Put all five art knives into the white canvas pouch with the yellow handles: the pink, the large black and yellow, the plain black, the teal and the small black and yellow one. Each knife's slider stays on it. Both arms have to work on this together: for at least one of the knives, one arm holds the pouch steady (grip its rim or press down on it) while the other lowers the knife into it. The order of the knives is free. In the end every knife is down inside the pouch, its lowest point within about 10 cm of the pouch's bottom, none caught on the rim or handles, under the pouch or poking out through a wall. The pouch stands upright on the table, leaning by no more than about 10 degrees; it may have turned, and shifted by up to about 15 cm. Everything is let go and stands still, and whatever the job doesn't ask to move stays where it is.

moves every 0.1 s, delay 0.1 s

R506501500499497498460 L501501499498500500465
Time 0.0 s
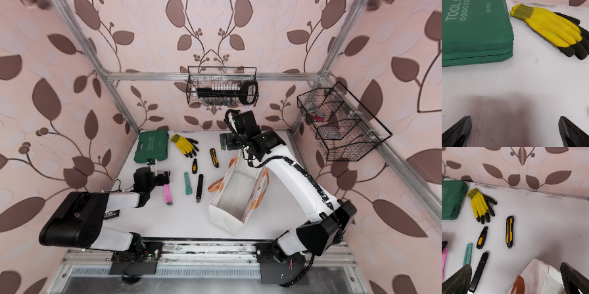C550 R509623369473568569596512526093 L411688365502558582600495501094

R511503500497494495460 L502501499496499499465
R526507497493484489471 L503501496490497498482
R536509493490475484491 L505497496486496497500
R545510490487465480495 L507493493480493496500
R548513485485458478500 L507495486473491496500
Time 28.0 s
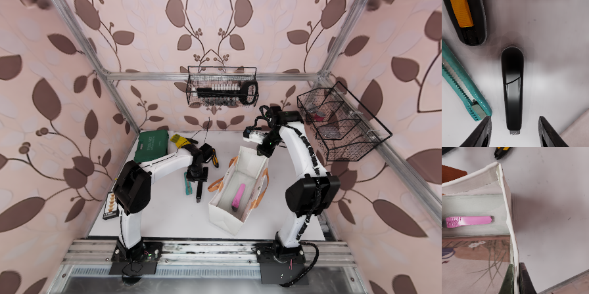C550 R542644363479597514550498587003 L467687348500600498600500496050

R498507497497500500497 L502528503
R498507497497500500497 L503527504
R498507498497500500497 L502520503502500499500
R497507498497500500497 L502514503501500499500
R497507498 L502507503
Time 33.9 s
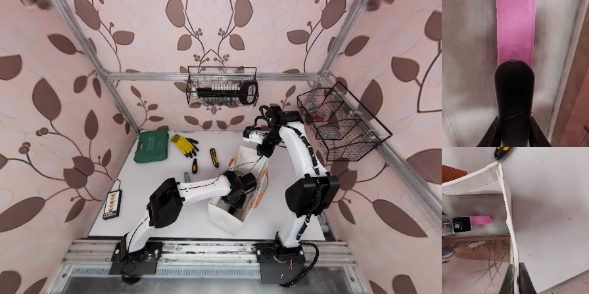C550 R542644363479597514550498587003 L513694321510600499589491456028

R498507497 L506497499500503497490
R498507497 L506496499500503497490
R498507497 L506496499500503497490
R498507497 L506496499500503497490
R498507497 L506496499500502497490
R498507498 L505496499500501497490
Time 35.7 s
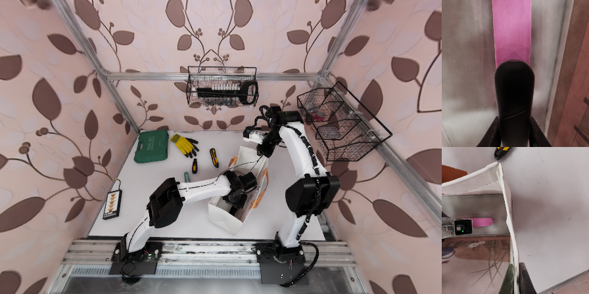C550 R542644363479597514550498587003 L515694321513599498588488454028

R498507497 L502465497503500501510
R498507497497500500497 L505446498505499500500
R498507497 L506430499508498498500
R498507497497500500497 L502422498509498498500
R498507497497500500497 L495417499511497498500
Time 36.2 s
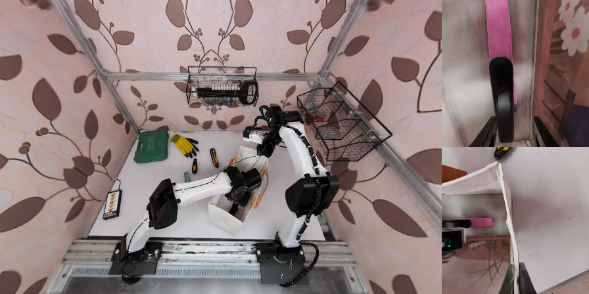C550 R542644363479597514550498587003 L519680321516599502587487453038

R498507497497500500497 L492415501513496497500
R498507497 L483413506514495496500
R498507497497500500497 L476412510515495494500
R498507497 L462419516514495495500
R498507497 L451426521512496497500
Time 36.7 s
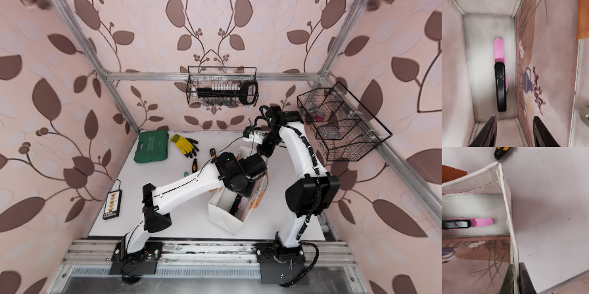C550 R542644363479597514550498587003 L519648322527595517586484452038

R498507497 L435446529508494502500
R498507497 L424463536505492506500
R498507497 L414489536500488511521
R498507498 L413507533495485514521
R498507497 L419528529491481514511
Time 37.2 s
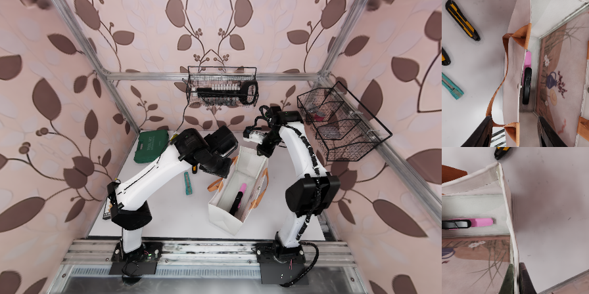C550 R542644363479597514550498587003 L494631334524594525592487463053

R498506497 L427540527489478513500
R498507497 L437553522488476510500
R498507498 L447556522489474506500
R498506498 L456560521490474502500
R498507498 L462561523492474499500
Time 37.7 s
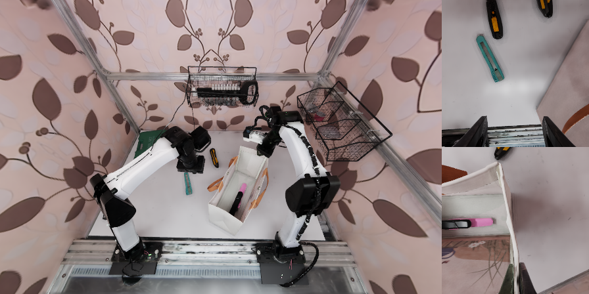C550 R542644363479597514550498587003 L464652344500599510600501494059

R498506498 L469559522494476497500
R498506498 L474557521496479496500
R498507498 L482549519498483496500
R498506498 L487545516498486497500
R498506498 L493534513498490499500
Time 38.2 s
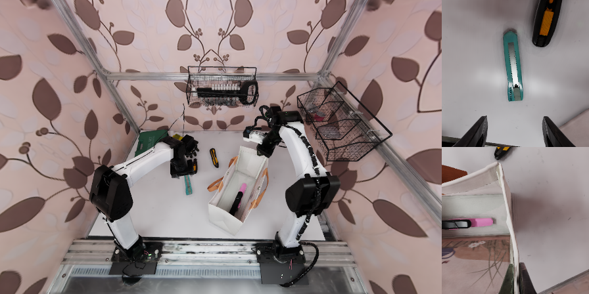C550 R542644363479597514550498587003 L450675350499600500598501521059

R498507498 L495526509498493500500
R498506498 L498516505499495500500
R498506498 L497511502498497501500
R498507498 L497508500498497501500
R498506498 L497507499497498502500
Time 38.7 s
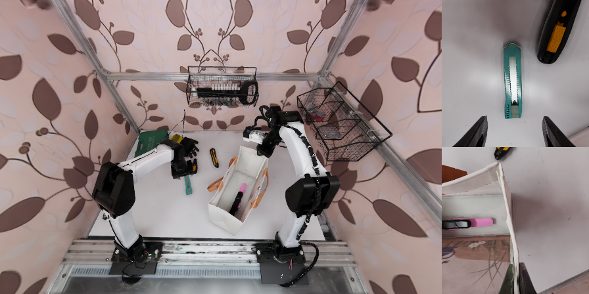C550 R542644363479597514550498587003 L449681353502600501596498527059

R498507498 L496507498497498502500
R498506498 L496507498497498502500
R498507498 L496506498497498502500
R498506498 L497504498498498502500
R498506498 L498502499
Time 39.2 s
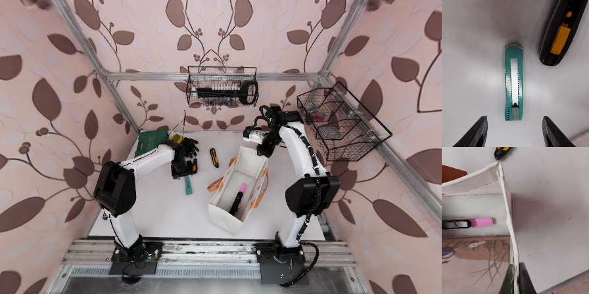C550 R542644363479597514550498587003 L449683353501600500596499528059

R498507498
R498507498
R498506498
R498506498
R498507498
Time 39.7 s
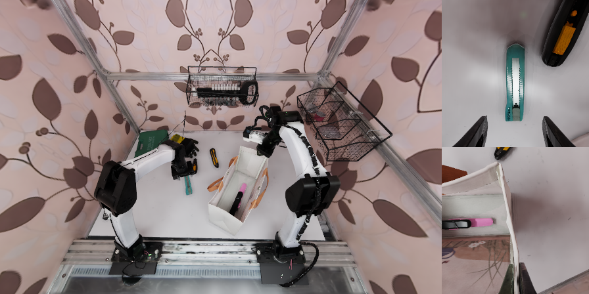C550 R542644363479597514550498587003 L448683353501600499596500529059

R498506498
R498506498
R498506498
R498506498
R498506498 L502502502
R498507498 L503504503501501499500
R498506498 L504511503
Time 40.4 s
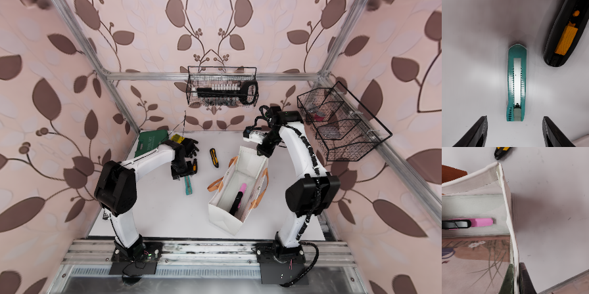C550 R542644363479597514550498587003 L448683353500600499596501529059

R498506498 L505517504502502498500
R498507498 L505525503502502498500
R498506498 L504531502
R498507498 L504532501
R498507498 L504531502501502499500
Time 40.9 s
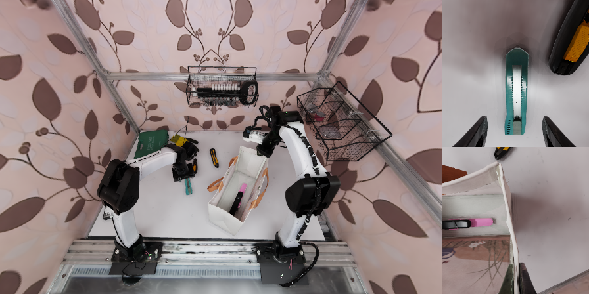C550 R542644363479597514550498587003 L448691353500600499596501529059

R498507498 L504525501
R498507498 L503520501501502499500
R498507497 L503512500
R498507497 L503506501
R498507497 L502504501
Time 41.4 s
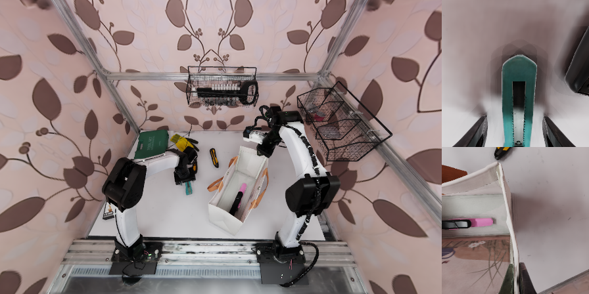C550 R542644363479597514550498587003 L448698353499600498596501529059

R498507497497500500497 L502504499
R498507497497500500497 L502504499500501499478
R498507497 L501504498500501499478
R498507497497500500497 L501503498500501500488
R498507497 L501502499
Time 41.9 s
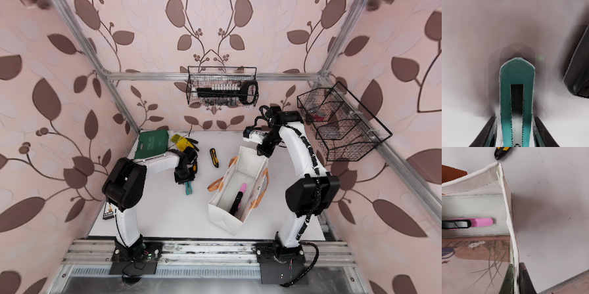C550 R542644363479597514550498587003 L448699353500600499596500529038

R498507497 L501502498
R498507497 L501502498
R498507497 L501502498499501500462
R498507497 L501502498499501500462
R498507497497500500497 L500502498499501500472
R498507497 L500502498499501500472
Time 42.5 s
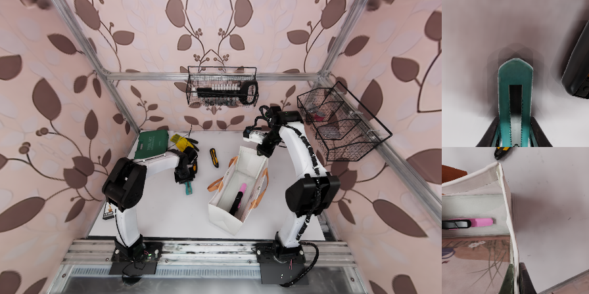C550 R542644363479597514550498587003 L448699353500600500596500529029

R498507497 L500502498499501500472
R498507497497500500497 L500502498
R498507497497500500497 L500502498
R498507497 L500502498
R498507497 L500502498
R498507497 L500502498
R498507497 L500502498
R498507497497500500497 L500501498
R498507497 L500501498
R498507497 L501494497
R498507497497500500497 L501487497499501499490
R498507498 L505466494498504498490
R498507497497500500497 L508445491497507497490
R498507497497500500497 L517419488499513493490
R498507497 L523399488502517489490
R498507497497500500497 L529390482504521486490
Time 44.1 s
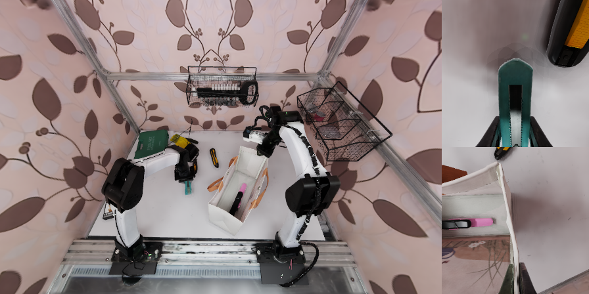C550 R542644363479597514550498587003 L451689351501600494598500519029

R498507497 L531391474503524485490
R498507497 L534399467502525484490
R498507497 L536405462502526483490
R498507497 L541410459504525481490
R498507497 L546412458506523479490
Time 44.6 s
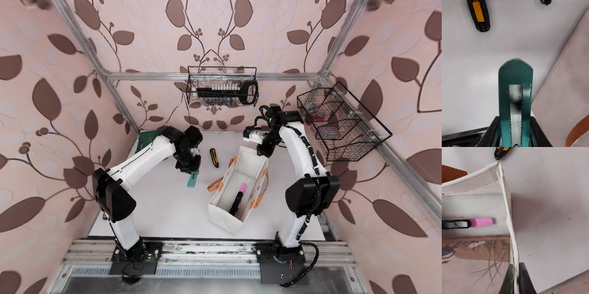C550 R542644363479597514550498587003 L467655344518598496598482487029

R498507497497500500497 L555422457508517480490
R498507497497500500497 L562431458509512482490
R498507497497500500497 L569455461511506489490
R498507497497500500497 L572475466512501495490
R498507497 L565506476514498504490
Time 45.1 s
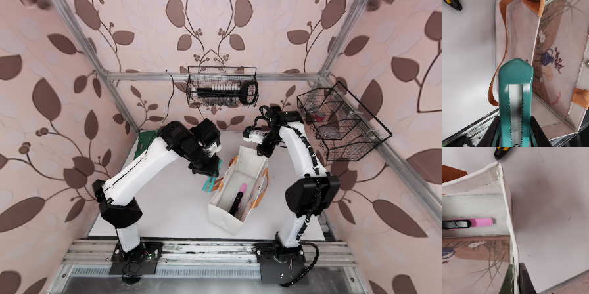C550 R542644363479597514550498587003 L493632327536593500585468459029

R498507497497500500497 L558524487516496509490
R498507497497500500497 L542544497513495511490
R498507497 L533553503510494510490
R498507497 L518556507504494506490
R498507497 L514556511500494502490
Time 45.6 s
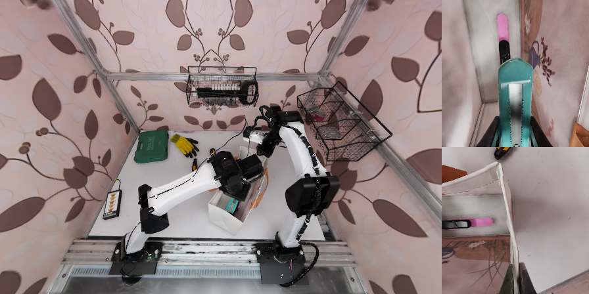C550 R542644363479597514550498587003 L513653315517598506586489450029

R498507497 L510552511497495499490
R498507497 L511547510496495495490
R498507497497500500497 L510542509495496493490
R498507497 L509539508494497493490
R498507497497500500497 L511530508496498492490
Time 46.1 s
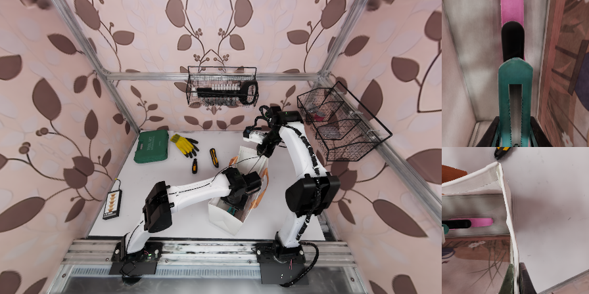C550 R542644363479597514550498587003 L511680314505600498588494453029

R498507497497500500497 L512525508497498492490
R498507497 L511514508499499492490
R498507497497500500497 L511505508499499492490
R498507497 L510503508500499493490
R498507497 L510502508500498494490
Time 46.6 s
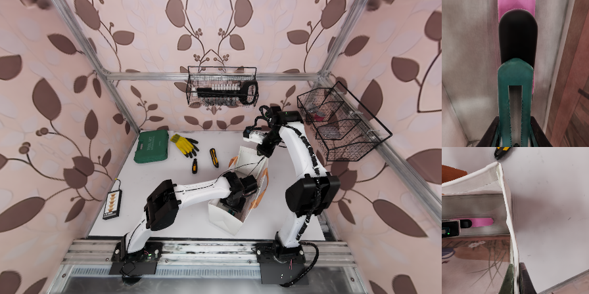C550 R542644363479597514550498587003 L511690315506600494588492453029

R498507498 L510502508500498494490
R498507497 L510502508500498494490
R498507497497500500497 L510502508501498494490
R498507498 L510502508501498494490
R498507497 L510502508501498494490
R498507497 L510502508501498495490
R498507497 L510502508501498495490
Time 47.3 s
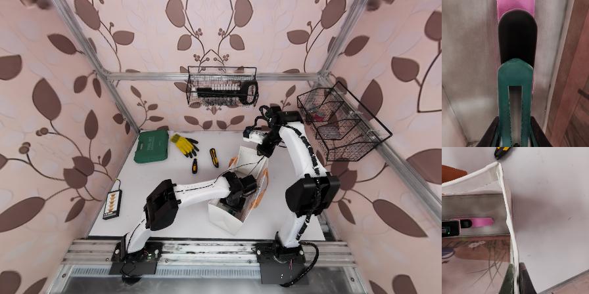C550 R542644363479597514550498587003 L511690315507600494588491453029

R498507497 L511495507501498495514
R498507498 L513488506502498495511
R498507497 L515469508505498494509
R498507497 L516447510507497494500
R498507498 L517424514511496491500
R498507497 L513415514513496492500
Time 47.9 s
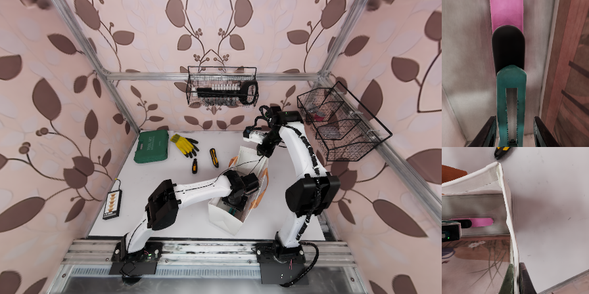C550 R542644363479597514550498587003 L515685316510599496588489453039

R498507497 L506411515516495492500
R498507498 L502405517517494491500
R498507498 L494403526519493488500
R498507497 L487403534520493486500
R498507497 L471416543518493488500
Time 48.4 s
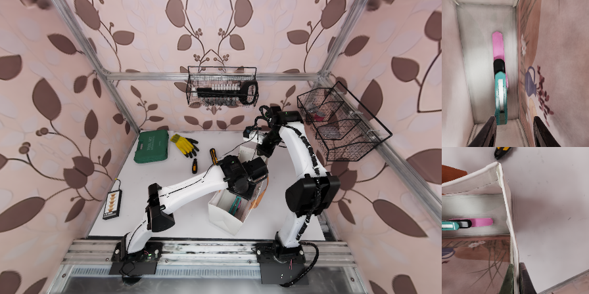C550 R542644363479597514550498587003 L521655322523596514587486452039

R498507497 L460420550517494489500
R498507497 L444434558512492492524
R498507497 L435443561508491493524
R498507497497500500497 L430465557502489497513
R501507495497496499497 L419487558497486504500
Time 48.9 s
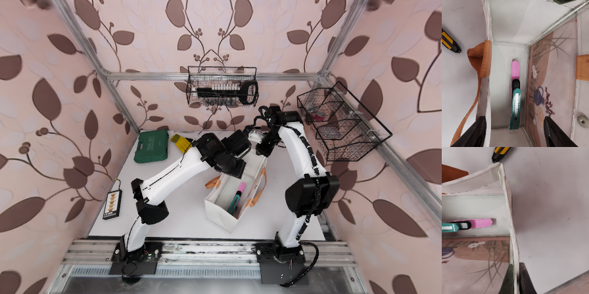C550 R541644365478596516554498584004 L510638339532592524588481456062

R504507492496494498497 L410513562493481511500
R505507492496495498497 L416529556489480513500
R505507493496496498497 L437540540487484510500
R505507493496497498497 L451549533485486509500
R505507493496497498497 L455554532486486507500
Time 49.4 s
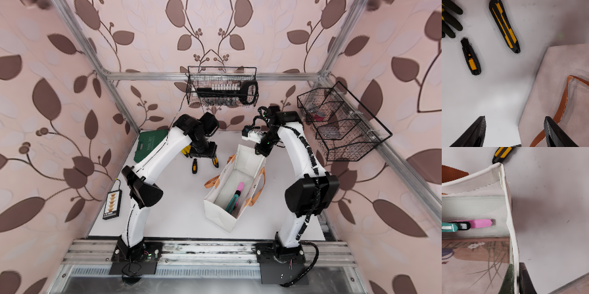C550 R540644365477596516552498585004 L479650362512598515598491481062

R505507493496497498497 L456554535488486505500
R505507493496497498497 L459550533492487504500
R505507493496497498497 L466545533496488502500
R505507493496497498497 L475536529500491501500
R505507493496497498497 L481528527502492500500
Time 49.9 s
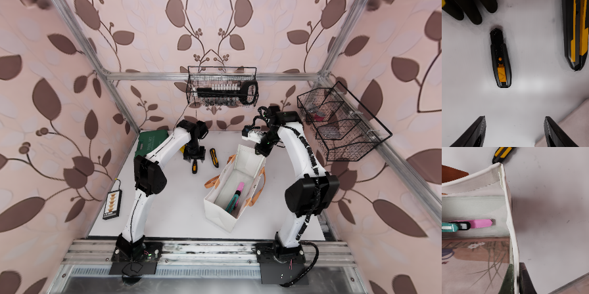C550 R540644365477596516552498585004 L461676373499600496600501499062

R505507493496497498497 L487516522504494499500
R505507493496497498497 L491507519504495499500
R506507493496497498497 L494499514504497499500
R505506493496497498497 L496494512505497499500
R505507493496497498497 L497489511505498498500
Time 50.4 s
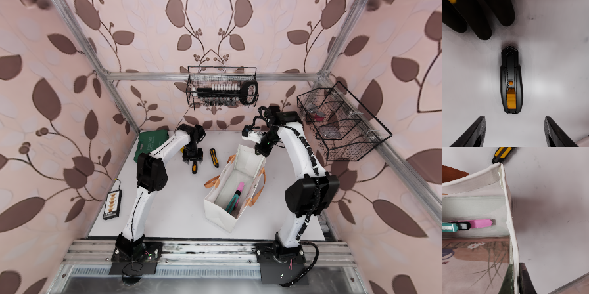C550 R540644365477596516552498585004 L458686377498600494600502503062

R505507493496497498497 L497487510505498498500
R505507493496497498497 L496487509505498499500
R505507493496497498497 L496487508505497499500
R505507493496497498497 L497487508504497499500
R505507493496497498497 L498487506504498499500
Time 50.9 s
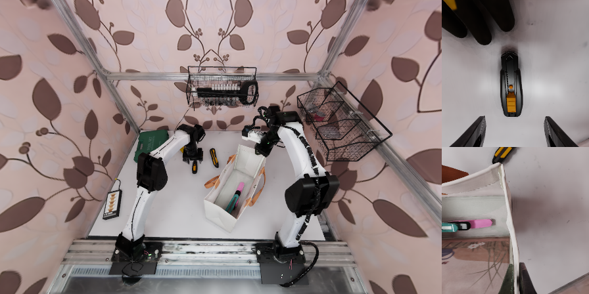C550 R540644365477596516552498585004 L457686379499600495600501504062

R506507493496497498497 L499488505504499499500
R505507493496497498497 L500489502
R505507493496497498497 L501490502
R505507493496497498497 L501491501
R505507493496497498497 L501495500
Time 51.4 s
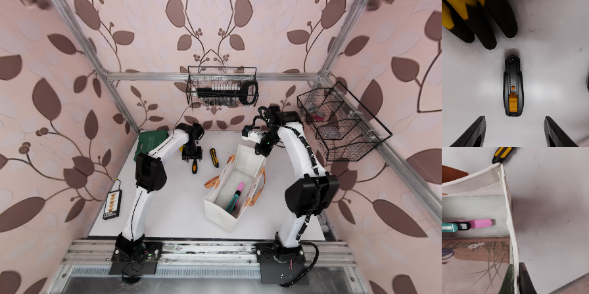C550 R540644365477596516552498585004 L457684380500600498600500504062

R505507493496497498497
R505507493496497498497 L500502499
R505507493496497498497 L500503498
R505507493496497498497 L500503498
R505507493496497498497 L500503498
R505507493496497498497 L500502499
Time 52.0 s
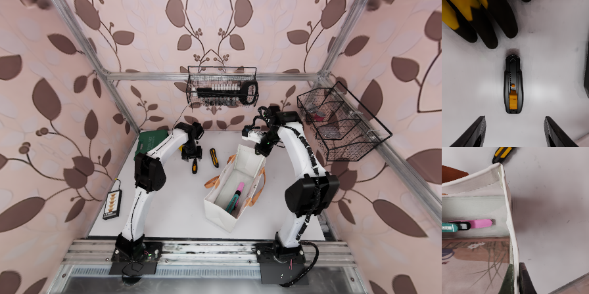C550 R540644365477596516552498585004 L457683380500600499600500505062

R505507493496497498497
R506506493496497498497
R506506493496497498497 L502503499
R505507493496497498497 L505506499501500499500
R505507493496497498497 L504513498
R505507493496497498497 L504517499
R505507493496497498497 L505520500503500498500
R506507493496497498497 L506522500504500498500
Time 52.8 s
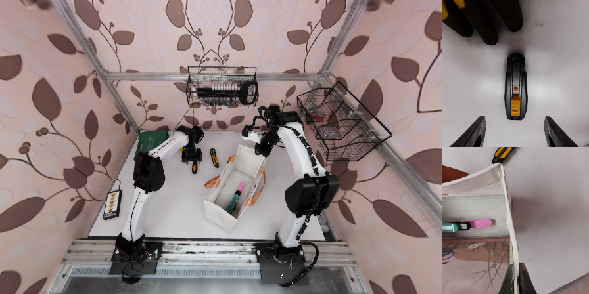C550 R540644365477596516552498585004 L456689378499600497600501506062

R506507493496497498497 L506523499504500498500
R505507493496497498497 L507522501504500498500
R505507493496497498497 L506517503503500498500
R505507493496497498497 L505512503
R505507493496497498497 L505506503
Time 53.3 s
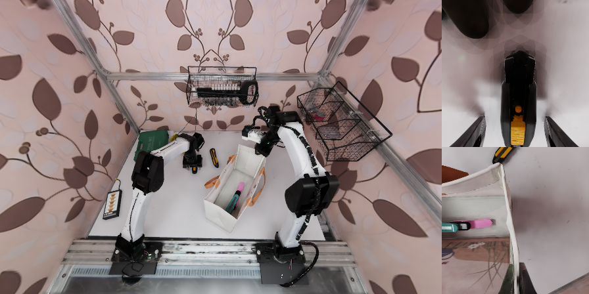C550 R540644365477596516552498585004 L456698376499600497600501506062

R505506493496497498497 L504503502
R505507493496497498497 L504503501
R506507493496497498497 L504503501
R506507493496497498497 L503503500499500500479
R505507493496497498497 L503503500499500500479
